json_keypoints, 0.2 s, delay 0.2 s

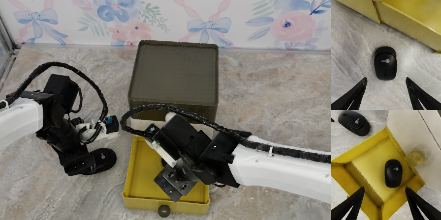R 250 2 94, 40 25 -88, 76 -62 17, 86. L 295 226 60, 14 -22 -97, -91 -41 -4, 80. Camera -111 11 778, 61 3 -79, 4 -100 -1
{"right": {"points": [201.4, -27.9, 199.6, 209.0, 34.9, 84.6, 290.2, -31.3, 102.9]}, "left": {"points": [278.5, 253.1, 176.1, 249.8, 206.1, 58.4, 340.5, 246.9, 62.1]}}

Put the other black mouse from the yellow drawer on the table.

{"right": {"points": [226.9, -27.4, 167.0, 231.1, 28.9, 48.5, 313.1, -36.1, 68.3]}, "left": {"points": [278.4, 253.0, 176.1, 249.2, 205.3, 58.6, 340.9, 246.5, 62.1]}}
